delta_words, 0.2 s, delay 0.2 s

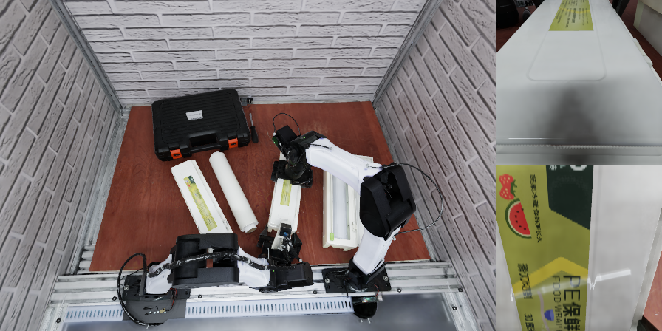R 151 803 414, -3 100 7, 98 4 -19, 88. L 117 852 260, 16 35 92, 98 4 -19, 84. Camera 878, 1 86 51, 100 -1 0

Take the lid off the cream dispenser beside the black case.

R right 2 up 17 near 1 tipaway 1 ccw 1 tipleft 7 close 41 L left 1 down 11 near 1 tipnear 1 ccw 1 tipright 1 close 41
